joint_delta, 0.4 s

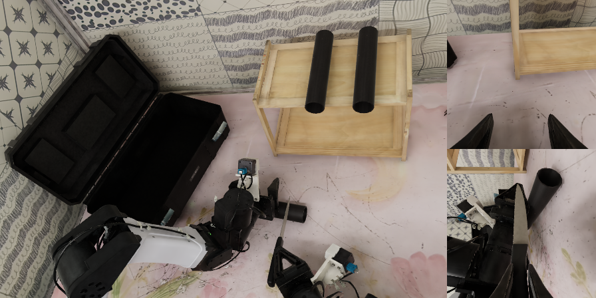R joints 60 98 13 72 23 95, 241 -28 83, 80 56 -22, -18 -12 -98, 18. L joints -41 117 51 40 -31 -13, 422 44 50, 91 -13 -40, -14 -99 0, 61. Camera 0 -205 866, 50 36 -79, 19 -93 -30

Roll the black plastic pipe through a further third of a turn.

R498499500497497495482 L473420428474477483499
